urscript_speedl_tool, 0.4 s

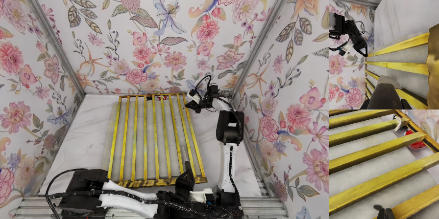R 159 744 683, -81 49 31, 36 0 93, 0. L 115 687 225, 41 32 86, 2 93 -36, 33. Camera 842, 1 75 66, 100 -1 0

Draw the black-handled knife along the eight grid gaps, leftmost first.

speedl(in_tool([0.000, 0.000, 0.000, 0.00, 0.00, -0.01]), a=5) # right
rq_move(255) # right
speedl(in_tool([0.037, 0.023, -0.064, 0.01, 0.08, -0.01]), a=5) # left
rq_move(255) # left
